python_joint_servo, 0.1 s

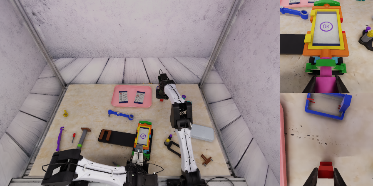R joints 9 148 134 -57 3 10, 577 -235 36, 36 -2 -93, -5 -100 1, 23. L joints -91 108 70 -43 -53 -79, 122 -64 96, 79 -14 -60, -16 -99 1, 28. Camera -133 -67 892, 66 0 -75, 0 -100 0
right.servo_j([0.157, 2.582, 2.339, -0.986, 0.049, 0.175])
right.gripper.move(0.023)
left.servo_j([-1.596, 1.880, 1.224, -0.756, -0.917, -1.384])
left.gripper.move(0.028)

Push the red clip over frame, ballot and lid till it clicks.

right.servo_j([0.163, 2.578, 2.409, -1.074, 0.053, 0.174])
right.gripper.move(0.018)
left.gripper.move(0.023)
